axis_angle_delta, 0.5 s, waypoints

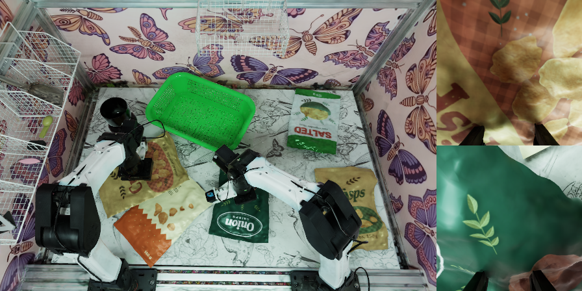R 264 -58 39, -4 -4 -100, 96 29 -5, 43. L 319 283 53, -3 -1 -100, -1 -100 1, 43. Camera 19 14 897, 45 1 -89, 1 -100 0

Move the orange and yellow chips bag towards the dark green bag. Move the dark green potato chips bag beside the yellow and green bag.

right position: 0.3 0.6 2.4; rotation: 0.68 -0.71 0.18 2.9; gripper: 4.2
left position: 0.0 0.2 0.9; rotation: 0.24 -0.60 0.76 0.8; gripper: 4.1
